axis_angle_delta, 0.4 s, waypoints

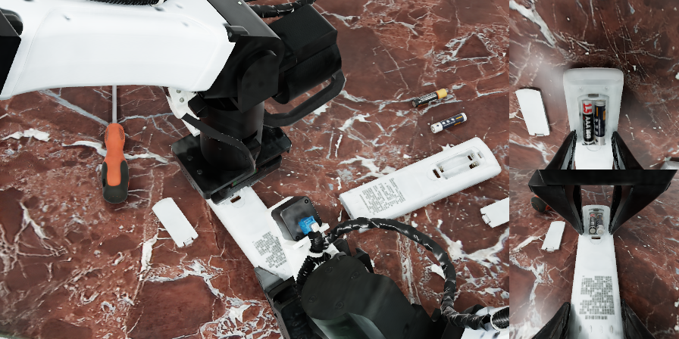R 168 19 19, 58 60 -55, 71 -70 -2, 49. L 240 91 34, 1 4 -100, 71 -70 -2, 34. Camera -107 -4 700, 49 10 -87, 19 -98 0

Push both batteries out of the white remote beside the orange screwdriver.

right position: 0.0 0.0 0.0; rotation: 0.93 0.21 -0.31 0.1; gripper: 0.7
left position: -0.1 0.0 0.0; rotation: 0.82 0.31 -0.49 0.2; gripper: 2.6
